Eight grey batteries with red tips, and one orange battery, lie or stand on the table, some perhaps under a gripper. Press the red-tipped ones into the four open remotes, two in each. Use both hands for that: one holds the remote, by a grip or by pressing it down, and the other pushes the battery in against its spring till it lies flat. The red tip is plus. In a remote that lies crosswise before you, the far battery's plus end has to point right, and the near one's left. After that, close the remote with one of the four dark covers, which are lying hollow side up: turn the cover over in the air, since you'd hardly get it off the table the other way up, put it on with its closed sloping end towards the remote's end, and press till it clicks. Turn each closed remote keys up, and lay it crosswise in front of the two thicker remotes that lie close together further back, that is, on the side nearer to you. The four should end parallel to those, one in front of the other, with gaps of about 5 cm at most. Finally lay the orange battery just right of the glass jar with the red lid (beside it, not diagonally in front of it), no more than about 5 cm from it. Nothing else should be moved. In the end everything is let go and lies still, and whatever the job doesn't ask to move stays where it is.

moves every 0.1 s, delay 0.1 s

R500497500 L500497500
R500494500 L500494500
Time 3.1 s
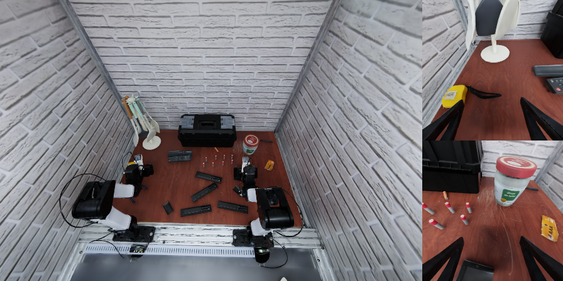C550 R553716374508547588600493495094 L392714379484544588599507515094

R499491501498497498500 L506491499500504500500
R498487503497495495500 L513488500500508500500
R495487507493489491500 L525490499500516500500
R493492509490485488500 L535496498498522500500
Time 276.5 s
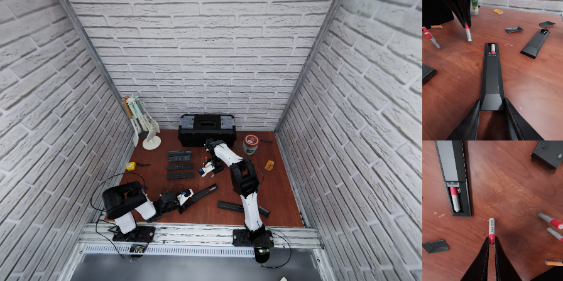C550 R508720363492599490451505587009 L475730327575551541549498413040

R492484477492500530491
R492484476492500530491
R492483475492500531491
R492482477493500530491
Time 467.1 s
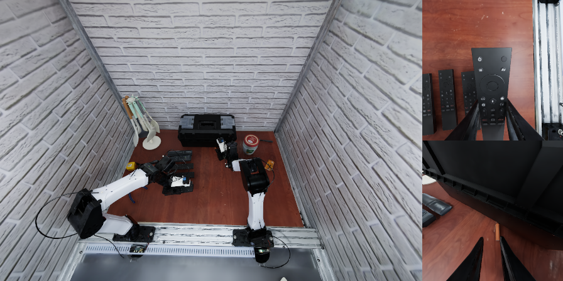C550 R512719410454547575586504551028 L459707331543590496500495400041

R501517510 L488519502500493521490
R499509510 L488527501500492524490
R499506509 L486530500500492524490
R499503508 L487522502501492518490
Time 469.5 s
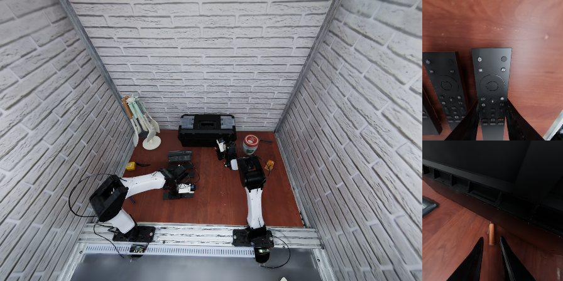C550 R513724414457549576588502548028 L455729332509600500510499401041

L499500498
hold
hold
hold
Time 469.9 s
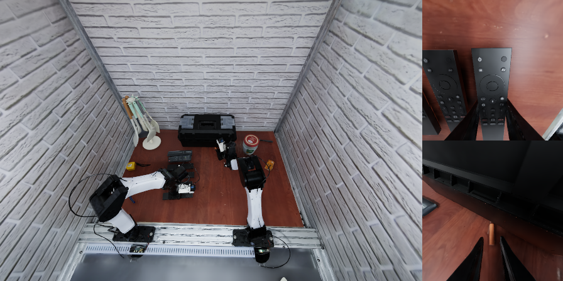C550 R513724414457549576588502548028 L454729332508600500511499401041

hold
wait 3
R498505504 L500502501
R496508508 L500505501
R496512508 L500505501500500499515
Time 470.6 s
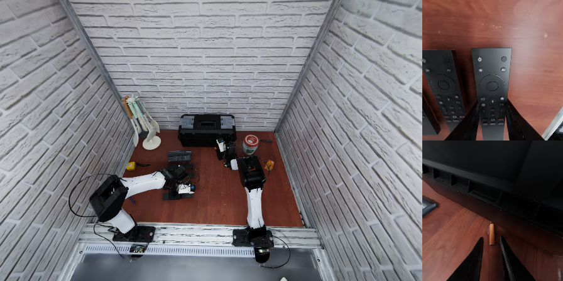C550 R512725415457549576588502548028 L454729331508600499511499401041

R498513504 L500505501500500499515
R500511502 L501503502500500499512
R500508502 L502502503
R500505503 L502499503
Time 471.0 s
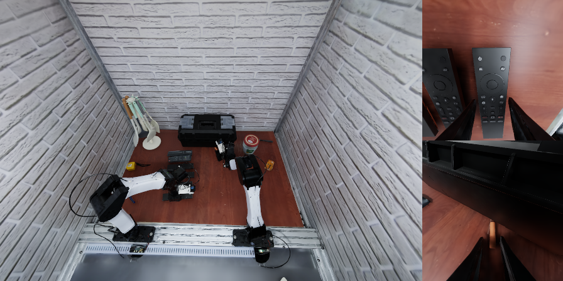C550 R512730415457551575587503549028 L454730331507600499511498401055

R500503503 L502496502
R500504502 L502487502
R501506501 L502478502
R501506500 L500464503
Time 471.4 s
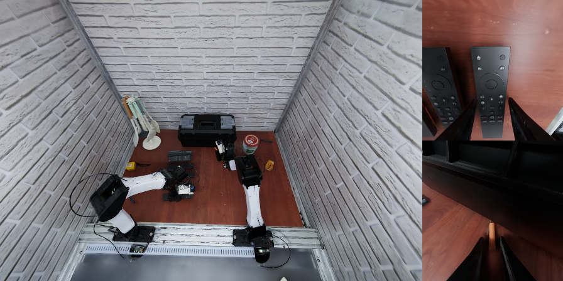C550 R511731416457549576587502549028 L454729330506600498511497401055

R501506499 L498452504502500498500
R501506499 L496452502
R501506498 L486455498
R501506498 L475460495
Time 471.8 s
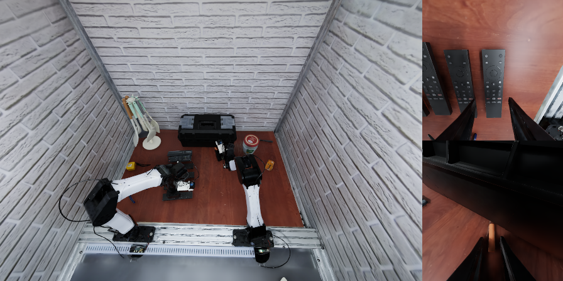C550 R511731417456548576587502549028 L454718332508600500511500401055

R501506498 L475469495
R501506498498500500472 L473468495
R501506498498500500472 L472467495499503499500
R502505498498500499489 L478472496
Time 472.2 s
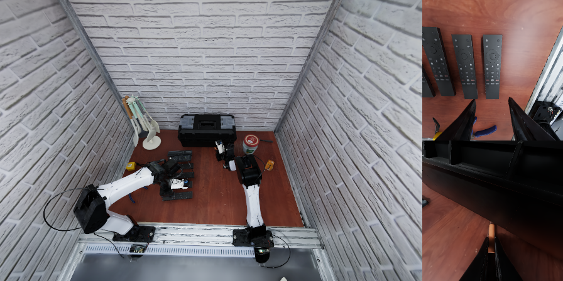C550 R511731417456547576587502549010 L446709330507600500512499401055

R503505498498500499491 L484475496500503498500
R503505498498500499491 L488480495500504498500
R502506498498500499491 L492485497500503498500
R502505498 L496487499500502497500
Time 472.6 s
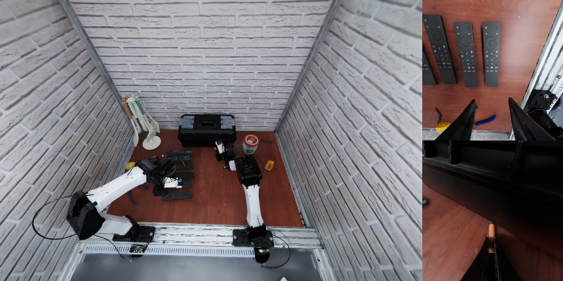C550 R511731417456547576587502549009 L440704329506600499512498401055

R502499497 L501489500501502497500
R502493496 L502490501501502497500
R504487490 L503490501501501497500
R507481484 L503491502501501497500
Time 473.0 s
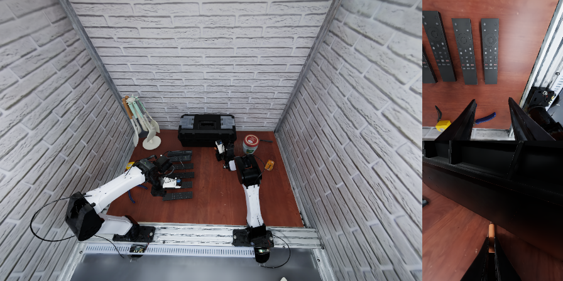C550 R511731417456547576587502549009 L439703329505600498511498401055

R513473474498501500491 L503492501501501497500
R518465470499503500491 L501495500
R518462476501503500491 L500498500
R522458480504504501491
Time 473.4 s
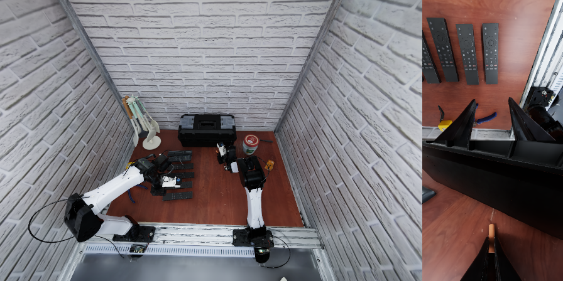C550 R514730408458554573588504548009 L440701329508600499510499401055

R526456482507505501491
R531454479508506501491
R524454489510505502491
R526456492511505502491
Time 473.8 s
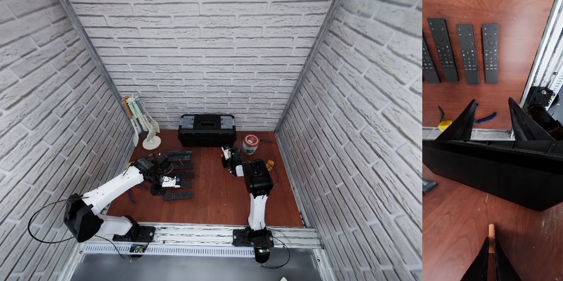C550 R523727398463559572590505543009 L440701329508600499510498400055

R529461492511505501491
R536464486509506501491
R527462493511504501491
R527461496511503501491
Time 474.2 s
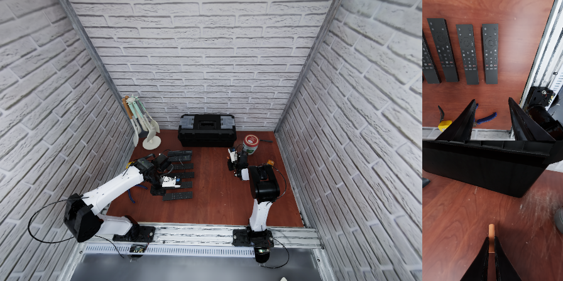C550 R534726392469560574594505535009 L440701329508600499510498400055

R529464496511502501491
R536467493510503501491
R529468496510502501491
R527467498510501501491
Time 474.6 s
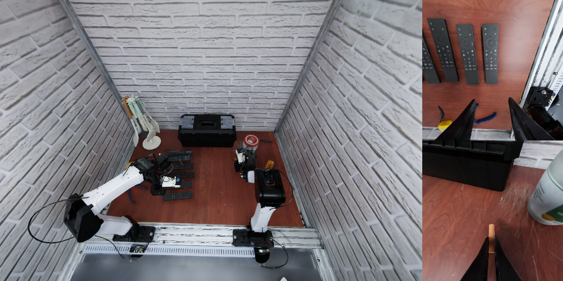C550 R546724389475560576596504528009 L440701329508600499510498400055

R528468500510501500491
R535468498509501500491
R529469500510501500491
R528470501509500500491
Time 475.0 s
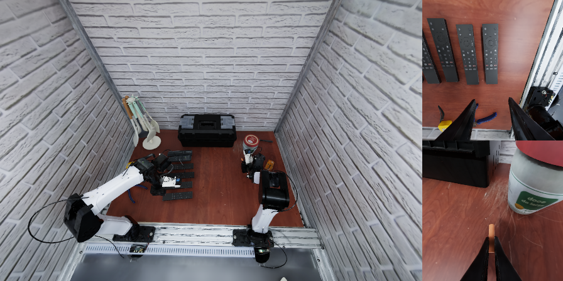C550 R557723387480561577597505522009 L440701329508600499510498400055

R528470503510500499491
R535469503509501499491
R530467507510501498491
R530467513511500498491
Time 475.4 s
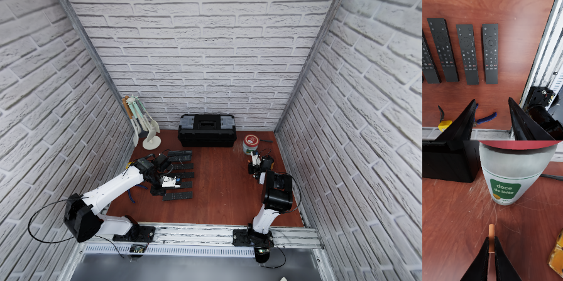C550 R568724384484563576598506516009 L440701329508600499510498400055

R531468517511500498491
R538471519510501498491
R532476516508501498491
R527481521507499498491
